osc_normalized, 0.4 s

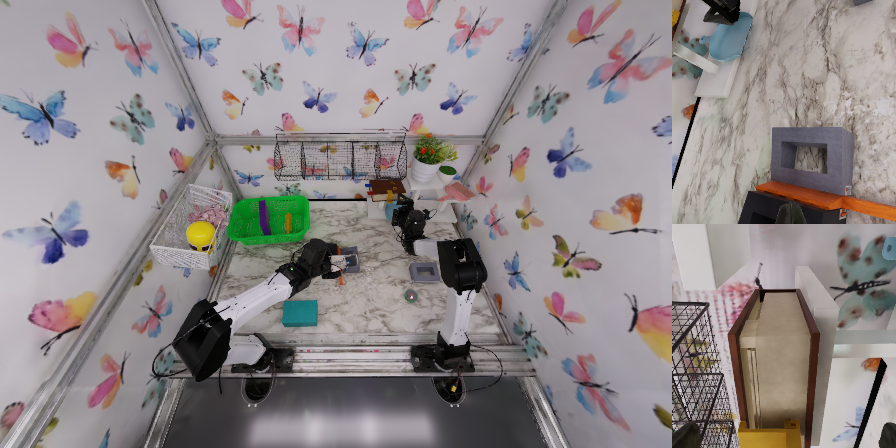R 580 -224 182, 99 9 -4, -4 0 -100, 91. L 292 38 185, 56 -62 -55, -79 -19 -59, 0. Camera -124 59 888, 64 0 -77, 0 -100 0

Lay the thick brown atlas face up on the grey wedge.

[0.005, 0.000, -0.001, 0.001, 0.006, 0.001, -0.92, 0.000, 0.000, 0.000, 0.000, 0.000, 0.000, 1.00]
